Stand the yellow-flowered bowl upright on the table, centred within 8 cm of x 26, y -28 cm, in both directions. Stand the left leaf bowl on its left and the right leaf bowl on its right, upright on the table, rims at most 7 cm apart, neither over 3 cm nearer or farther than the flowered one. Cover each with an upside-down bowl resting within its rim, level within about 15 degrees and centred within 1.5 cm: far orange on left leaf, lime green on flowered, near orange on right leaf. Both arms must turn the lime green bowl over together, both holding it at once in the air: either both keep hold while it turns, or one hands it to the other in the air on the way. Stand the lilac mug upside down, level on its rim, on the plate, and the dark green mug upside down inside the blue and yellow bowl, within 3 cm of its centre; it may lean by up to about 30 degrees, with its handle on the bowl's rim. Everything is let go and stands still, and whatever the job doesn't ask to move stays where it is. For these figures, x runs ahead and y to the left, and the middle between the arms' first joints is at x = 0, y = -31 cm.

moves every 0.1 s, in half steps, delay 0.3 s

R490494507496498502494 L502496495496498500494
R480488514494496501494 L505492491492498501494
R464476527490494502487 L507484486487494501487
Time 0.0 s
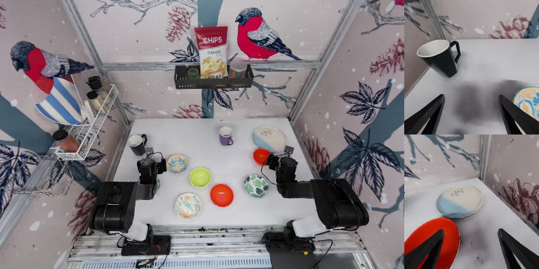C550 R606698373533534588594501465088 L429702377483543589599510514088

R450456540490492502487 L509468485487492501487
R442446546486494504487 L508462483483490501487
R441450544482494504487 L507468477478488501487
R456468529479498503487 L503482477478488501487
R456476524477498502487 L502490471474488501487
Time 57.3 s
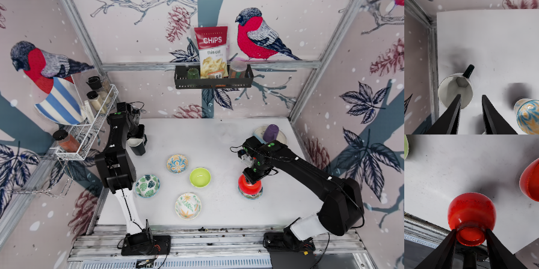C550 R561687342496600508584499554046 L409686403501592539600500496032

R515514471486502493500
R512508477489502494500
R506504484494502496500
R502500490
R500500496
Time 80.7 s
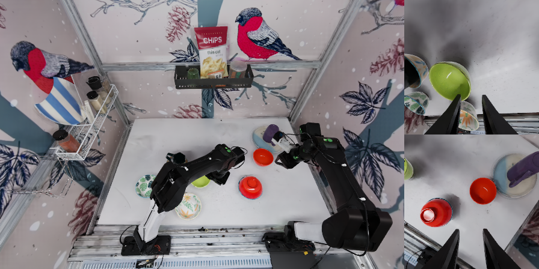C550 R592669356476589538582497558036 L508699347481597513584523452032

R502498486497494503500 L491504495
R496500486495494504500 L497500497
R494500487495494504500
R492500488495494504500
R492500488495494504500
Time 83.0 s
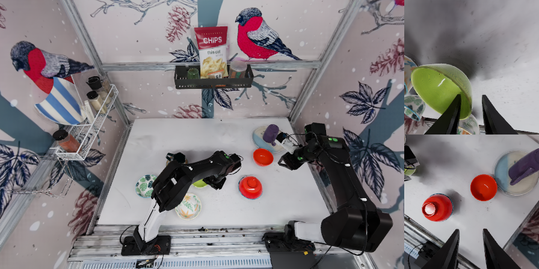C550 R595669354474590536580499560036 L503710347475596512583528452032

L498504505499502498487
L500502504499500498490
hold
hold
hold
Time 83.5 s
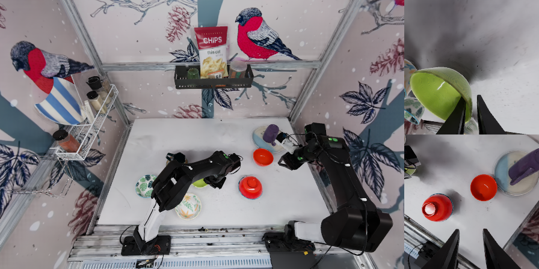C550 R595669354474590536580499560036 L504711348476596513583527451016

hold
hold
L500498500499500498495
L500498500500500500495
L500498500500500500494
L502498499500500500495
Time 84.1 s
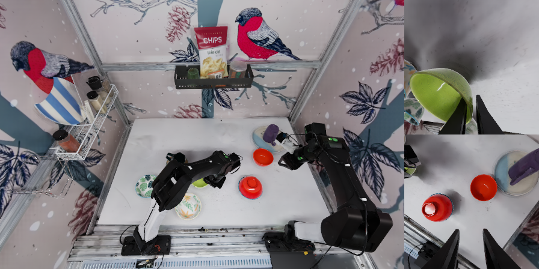C550 R595669354474590536580499560036 L504711348477596513583526451011

hold
hold
hold
R480506496496498500500 L500482500503500501504
R462510489494496501500 L498466501
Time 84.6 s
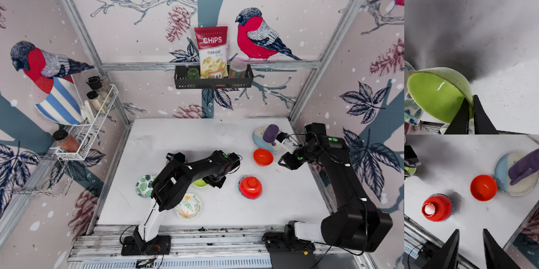C550 R594669354474590536580499560036 L504711348477597512583526451005

R437518482489496500500 L494442496505500498500
R426526476485496500500 L486422493510500493500
R441526476485500500500 L484422490512500492500
R443530475484504498500 L476404487519498485500
R438532475481504497500 L469400479523498483500
R426538472479502498500 L463400475527498481500
R424540473479504496500 L465400481531496477500
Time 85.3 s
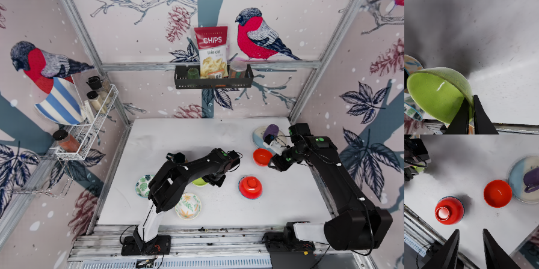C550 R582670352471591530575503566036 L503705347480597514584525452005

R427546474476504495500 L467402484535496475500
R425546475476504495500 L464406488535496475500
R455538483480506496500 L477430497529496482500
R453534484483506497500 L469438503529496481500
R444532483483506497500 L457442506530496480500
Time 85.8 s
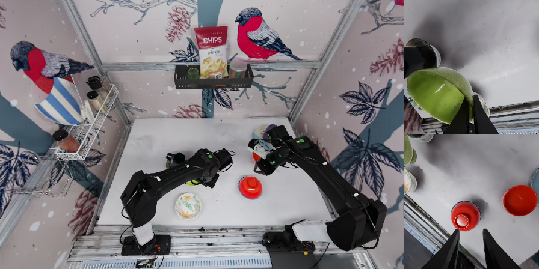C550 R565674348470593520572508569036 L495689341491596525587520454005

R424534477483502497500 L441436505534496478500
R445528485485502496500 L457438513530496480500
R448522491488504497500 L453440523532496479500
R440520490488504497500 L445452529533498481500
R423524484486500498500 L427456528533498481500
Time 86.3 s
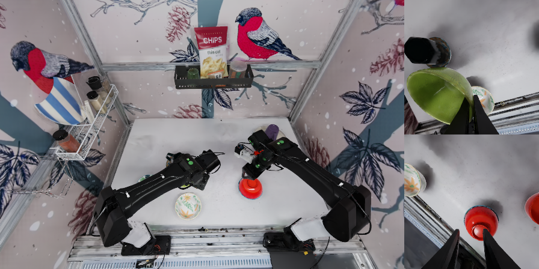C550 R552679343470595509570515570036 L487680338500593536589516458005

R414530480483498497500 L424448530536500477500
R416530479481500497500 L432448533535504475500
R416528479480500500500 L437454535533506476500
R414528475480500500500 L446462535532510479500
R413528473480498500500 L455464536530512480500
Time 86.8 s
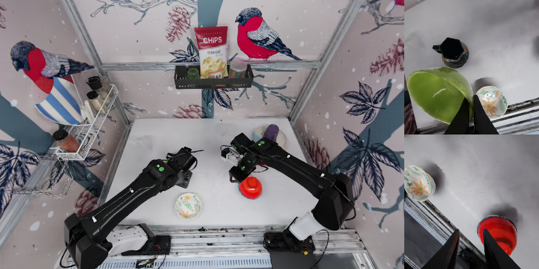C550 R540682341471596502569519570036 L473675340505588547592513464005

R413528471478498501500 L459462536533514481500
R412530470478498499500 L464458538533514481500
R414532471478498499500 L466456537534516483500
R417532467477498497500 L471454537535516484500
R447528471480498496500 L489456534532518488500
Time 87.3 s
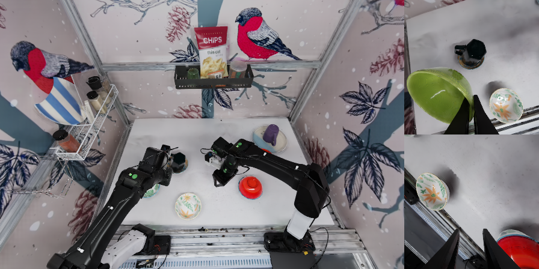C550 R521687338471595492566526571036 L454673343512583555595506470005

R456528471482498495500 L492456532533518490500
R464528473482500495500 L491456533534516489500
R460528474484498494500 L484456532534512489500
R465530472484498494500 L485454531533512491500
R478528475486498493500 L496452530532514494500
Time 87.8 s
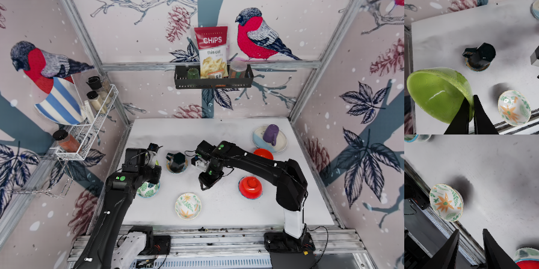C550 R506691335470594484563532570036 L445672346518579559595502470005

R488530479486500493500 L498454529532514494500
R494530481488500492500 L498456529531512495500
R496534482490500492500 L495458528529512496500
R494534483490500493500 L495458528530512498500
R493534484491498495500 L495460528530512498500
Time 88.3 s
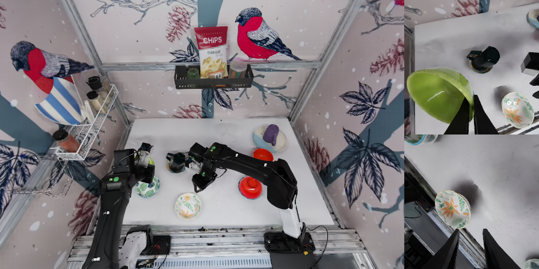C550 R500694334470593480562535570036 L440672347521575563595498470005

R492536486491498495500 L493462529528510498500
R495534485491498495500 L498464529526510499500
R498530486493498494500 L503464527526510499500
R500524485493500494500 L507464525524510500500
R502524484493500494500 L509464525524510500500
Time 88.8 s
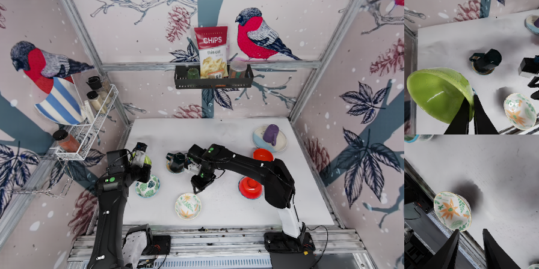C550 R499696333470593478563536569036 L437671348523573565595497470005

R504524485492500493500 L506464524524508500500
R504524485492498493500 L506464524524508500500
R504524485492498493500 L504468523522506501500
R506518489493500494500 L503472516519506503500
R507508492 L501476513514504502500
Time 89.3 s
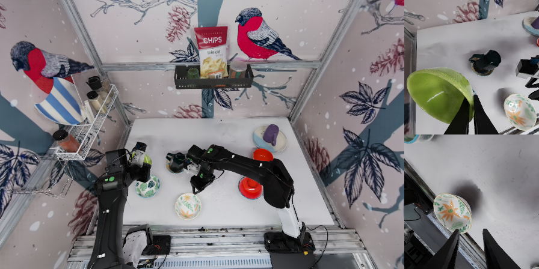C550 R498697333470593478563536569036 L437670349525572565595497468005

R506502495 L499484507510502502500
R505500498 L498492505
L498496501
hold
hold
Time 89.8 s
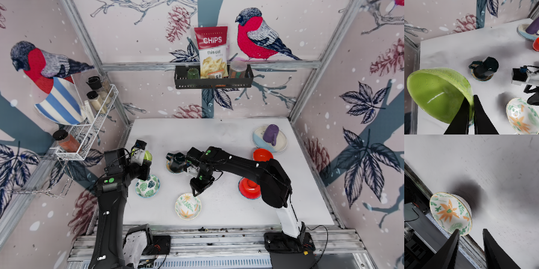C550 R498700332472593475563537568036 L438666351527565571594500465005

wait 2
R497510497
R491522495
R484538490
R475546489504498505500
R472548491504498505500
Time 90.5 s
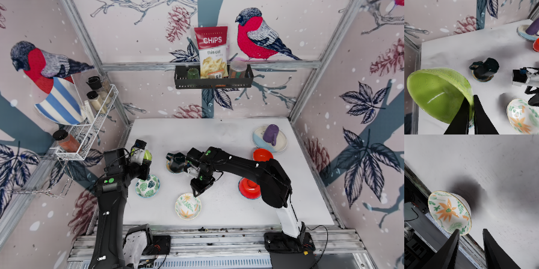C550 R499701331473593474564537568036 L438666352527565572594500465005

R473544494504498505500
R477530502504500505500
R483516506504500505500
R485508507504500505494
R489508505503500503494
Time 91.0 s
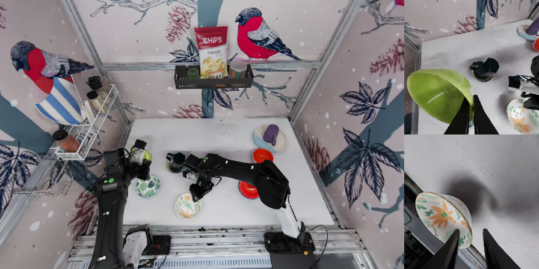C550 R497708328474593474563537568036 L438666352527565571594500465005

R491508504503500501487
R493508503503500501487
R495508502503500501487
R495506502503500501492
R498504501
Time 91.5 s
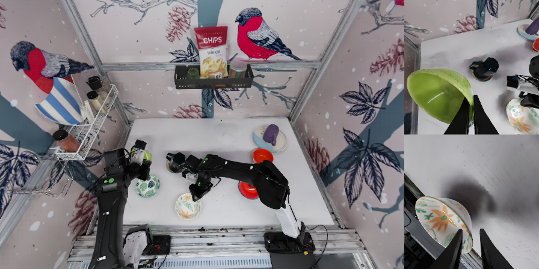C550 R496709328472593475563537568023 L438666351527565571594500465005

hold
hold
hold
R503502501501500497495
R501500502501500497495
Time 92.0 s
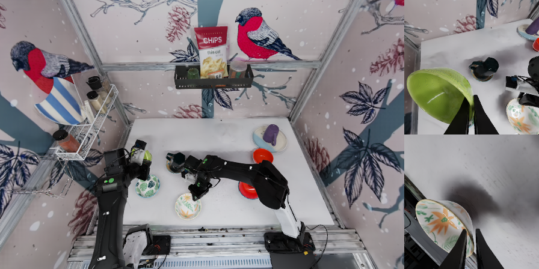C550 R495709328471593475563538568012 L438666351527565571594500465005

R501500502499500498494
R501498502500500500495
R501498502500500500495
hold
R501480502500500500504
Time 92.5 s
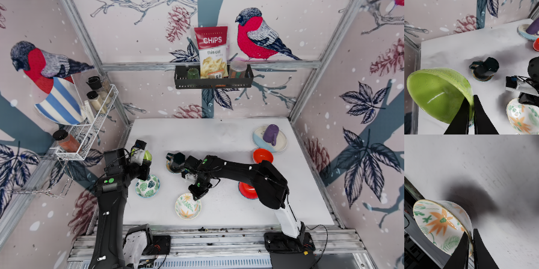C550 R495710328472593476563537568005 L438666351527565571594500465005

R501464502
R519446513
R537432523
R531436521
R543430531504498509500
R550422539506496513500
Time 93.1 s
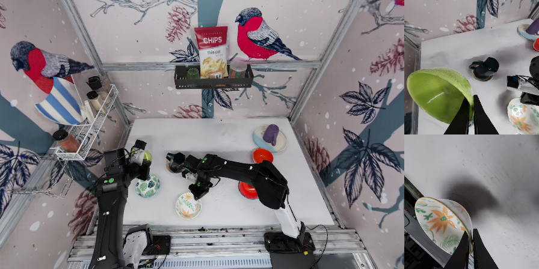C550 R497708328475594475564535568004 L438666351527565571594500465005

R561416543507494515500
R548428529505494515500
R555448525503494512500
R563464524502494510500
R573470526502492510500
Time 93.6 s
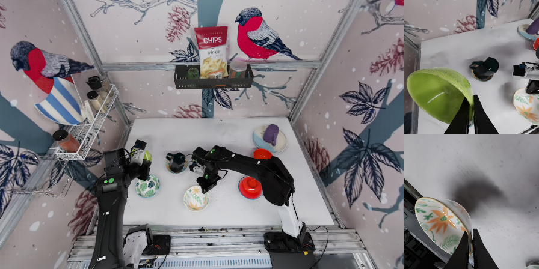C550 R507703336476594476567534566004 L438666351527565571594500465005

R556464523503492512500
R554470528504494514500 L509498500498502496500
R554478528506492513500 L517496499497504493500
R560488526505492511500 L523494498496504491500
R551502525506492513500 L542492496492508482500
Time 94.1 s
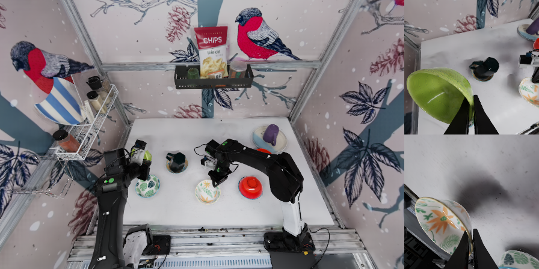C550 R520703343477594475567534566004 L438666351527565571594500465005

R541514528508494514500 L558490493488514474500
R519514518508492514500 L579488491485518463500
R502512510508492514500 L594486489480522456500
R496504506509494511500 L603486486478526451500
R498504505508496507500 L607482485477526449500
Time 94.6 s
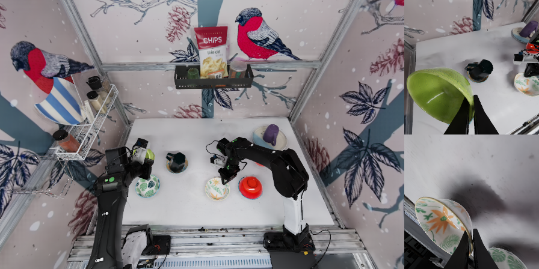C550 R531709348476593473567536565004 L442664351532564570592495462005

R501502506507496506500 L578488487480518461500
R501502506506496504532 L579486484480518461500
R501502506506498504532 L584482486481520458500
R500500504505498502519 L574486489484518465500
L579480491485520461500
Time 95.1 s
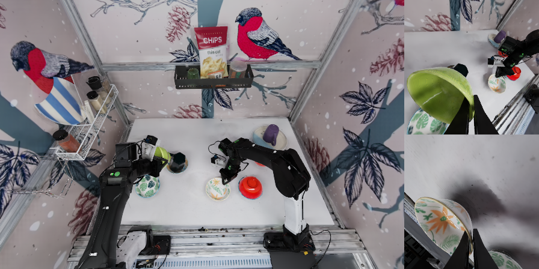C550 R532710348473593474564537567011 L459661350555560558583470453005

R500492500 L584476493484520459500
R500492500 L572482494486518465500
R501492497 L578482493485520463500
R499492498 L582482492484522459500
R500492500 L571490492484520465500
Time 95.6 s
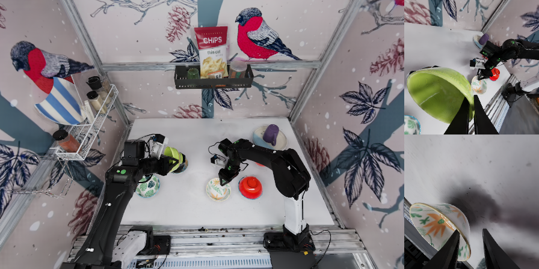C550 R531711349473593476564536568035 L473658347571552547570451449005

R504472505 L577492490481522463500
R511454510 L581488490480522461500
R509456509 L568492489483520468500
R515442513504504514500 L571490488484522465500
R525434511505506522500 L577484490483522462500
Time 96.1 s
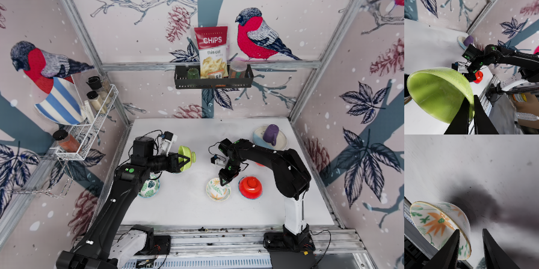C550 R532710349473593475563536569035 L486654346584539537554435446005

R531426506509510533500 L582484487483524462500
R530426499509512544500 L579484486483524462500
R522434495510510551536 L561482490488518468500
R513436501511510554536 L550482493492516473500
R506436504515508557519 L532488494495512480500
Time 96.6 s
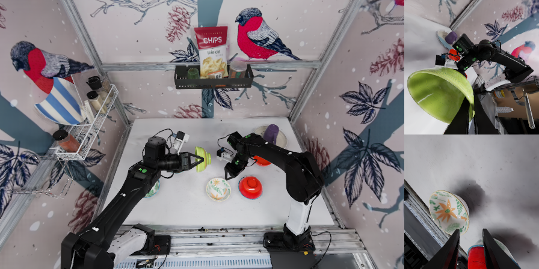C550 R538699351463591483563538568035 L500652344594524524533421448005

R502434505516508559500 L520498495497508488500
R496428506516504561500 L512508492497506493500
R490424507519502562500 L510514493497506497500
R483420506521498561500 L509518491495506498500
R477418504522496563500 L509520491496506500500
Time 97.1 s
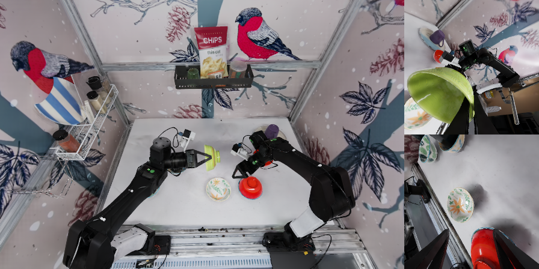C550 R546689349438578494557550565071 L507647344598512519520416450005

R469412503525492561500 L508518494496506500500
R462410504525488561500 L505512498
R453406503527484560500 L502504499
R451408504525484557500
R462428504520486544500
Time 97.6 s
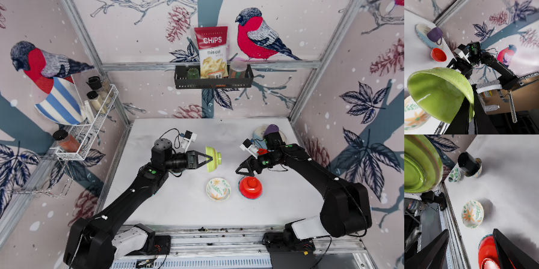C550 R545678349416554505541557571071 L508649343598511516518415451005

R464432503517486538500
R465438500516486535500
R466444498514486531500
R475454498512490526500
R480456500510490522500
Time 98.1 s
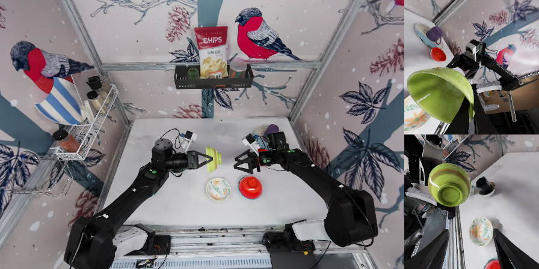C550 R539667351405531506523554581071 L509649343598511515517415451005

R482462499509490520500
R481464497508490518500
R480466496508490518500
R482466495509490516500
R482464495509490516500
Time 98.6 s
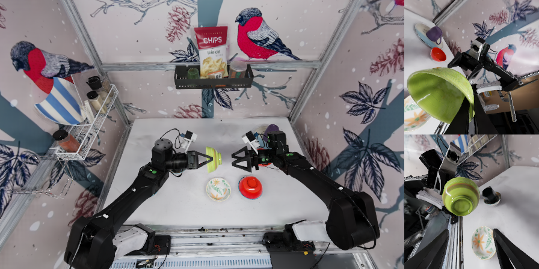C550 R535663351402521505515551585071 L509649343598511515517415451005

R485468496508492514500
R489476494506492513500
R491482495504494509500
R492484497503494507500
R494486496502494505500
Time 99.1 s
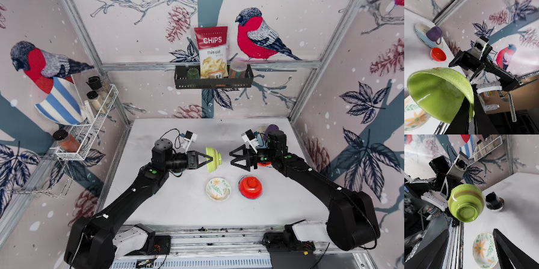C550 R533659351401513503509549587071 L509649343598511515517415451005

R494488496502494505500
R494490496502496504500
R497494499
R498500501
hold
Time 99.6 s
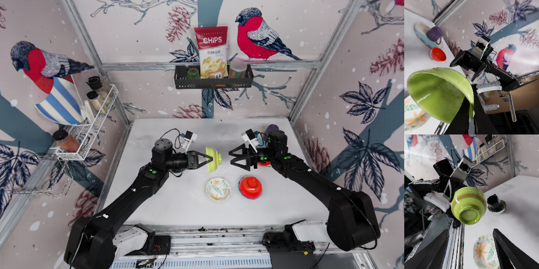C550 R532657351401510501506548588071 L509649343598511515517415451005

hold
hold
hold
R501504502
R501504502
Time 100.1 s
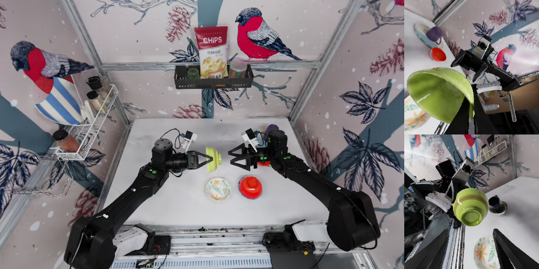C550 R531657351400509500505547588071 L509649343598511515517415451005

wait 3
R487508501498498505500
R475512503498498510500
R463512501500498509500
R462500504501500508500
R467486509508502507500
R474488510507504506500
R476494511504506505500
R478498510503506503500
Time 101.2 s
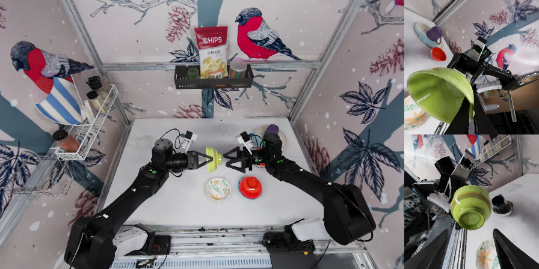C550 R526660349400506496500550587071 L509649343598511515517415451005

R480498509503506503500
R481500511503506501500
R485500511503506501500
R490500511502506499500
R493496510503506501500
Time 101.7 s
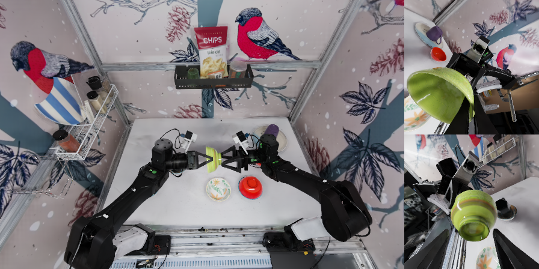C550 R521659349400504495498548588071 L509649343598511515517415451005

R496496511503506501494
R495496509503506501494
R497496508503506501491
R497496508503504501494
R498498505
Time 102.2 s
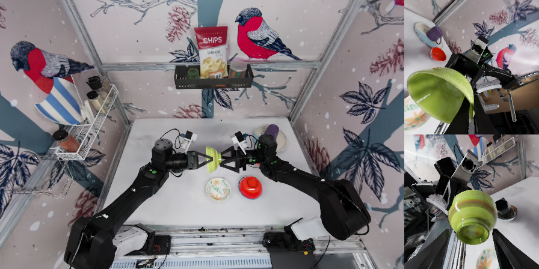C550 R520659349400504496499549587068 L509649343598511515517415451005

hold
hold
hold
R500500500500500500494
R500500500500500500494
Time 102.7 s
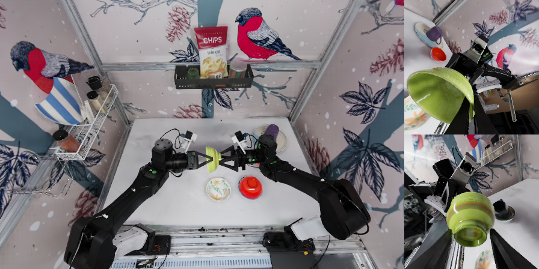C550 R520659350400504498500548588061 L509649343598511515517415451005

R500500500500500500487
R500500500500500500487
R500500500500500500487
R500500500500500500494
R500500500500500500494
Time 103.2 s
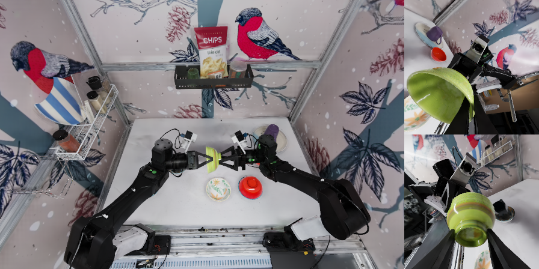C550 R520659351400504498500547588051 L509649343598511516517415451005

R500500500500500500494
R500500500500500500504
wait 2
L500500500500500500528
L500500500500500500528
L500502500500500500517
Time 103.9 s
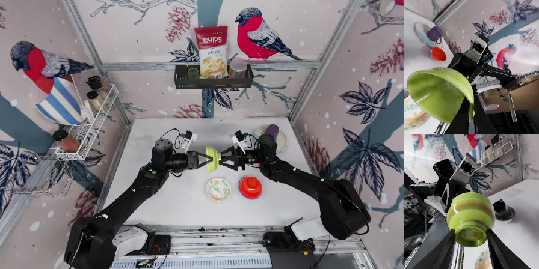C550 R520659351400504498500547588051 L509649343598511516517415451005

R501496497 L501506502
R501494497 L501508502
R501494497 L501508502
R501494497 L479506498
R501494497 L458504495
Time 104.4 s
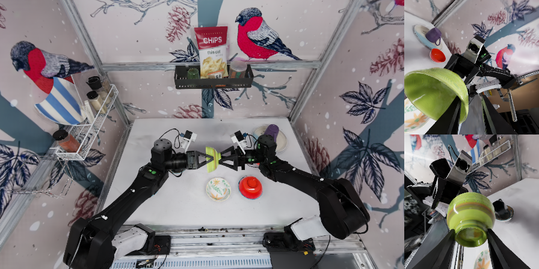C550 R520660351400504499501548588051 L508648343598510516517416449032

R516494497 L441508491497500508500
R530494498 L434514486497500512500
R531498495500498496500 L445528481497504519500
R527498492502498490500 L452534480498506525500
R516500486504496485500 L456536480500506529500
R509498487507496481500 L455540479501506532500
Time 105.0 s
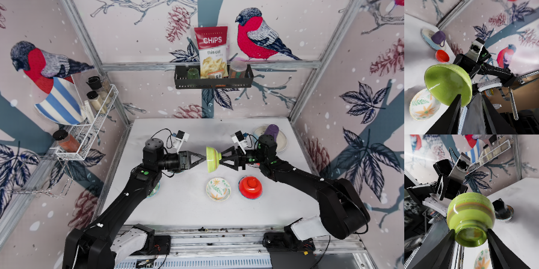C550 R520660351400504499501549587051 L501648343598512518519417448032

R508498488508496479500 L453552478501506537500
R508504488508498474500 L448562477500506544500
R504512485506498469500 L442574478501504550500
R503518481505498463500 L437582478500502555500
R502524479506498455500 L436586474502502558500
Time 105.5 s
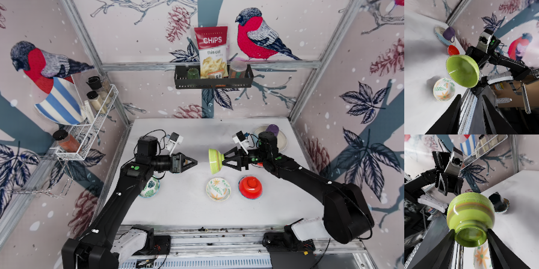C550 R524662351401515500507550586051 L491653341594529518534425443032

R502532479504498450500 L434586475503502560500
R503542481501498445500 L430582477504500562500
R504550480500498441500 L427578478504500562500
R507556481497500440500 L425576479506500561500
R509554481499500439500 L424574477506500561500
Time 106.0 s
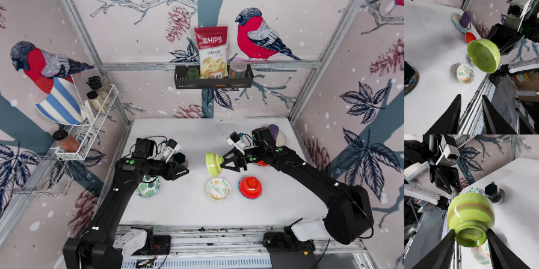C550 R524663349408538500518543588051 L480665339581555520554444438032

R510550482499502439500 L423576475506498561500
R510546484500502441500 L422578474504498562500
R514544487500502441500 L422578474504496562500
R516544486499502439500 L423576475504498562500
R517542488499502439500 L422574478506498561500
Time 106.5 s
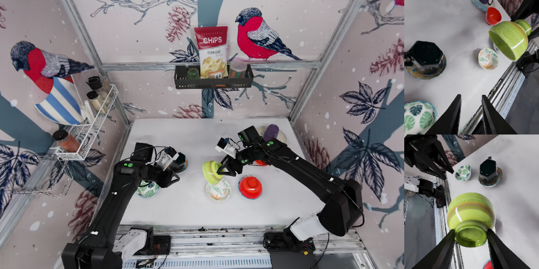C550 R522669345427568500532534589051 L467676338557578526569472433032

R518542485499504439500 L423570484507498560500
R519542485499506439500 L422566487510496561500
R522540486498506437500 L423562489512496560500
R524542485498508437500 L423558491511496559500
R527540486498508442500 L430548494510496552500
